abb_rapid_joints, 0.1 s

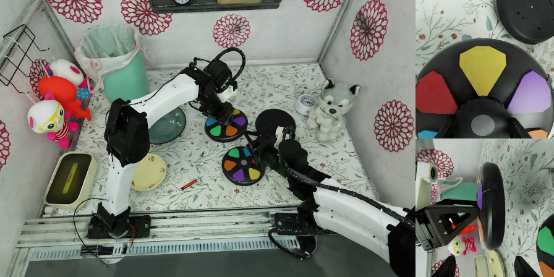R joints 36 44 9 17 -1 86, 238 -128 145, 77 57 -27, -17 -22 -96, 55. L joints -42 122 110 -60 13 -6, 339 -49 134, 9 -38 -92, -63 -74 24, 52. Camera -198 -1 832, 55 1 -84, -1 -100 -2
T_ROB_R: MoveAbsJ [36.1,44.4,9.0,17.3,-0.8,86.3], vmax, fine, tool0;
T_ROB_R: g_MoveTo 54.9;
T_ROB_L: MoveAbsJ [-41.9,121.9,110.5,-59.7,12.8,-6.0], vmax, fine, tool0;
T_ROB_L: g_MoveTo 51.7;

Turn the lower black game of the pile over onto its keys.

T_ROB_L: MoveAbsJ [-42.0,121.1,109.9,-59.2,14.4,-6.0], vmax, fine, tool0;
T_ROB_L: g_MoveTo 30.4;
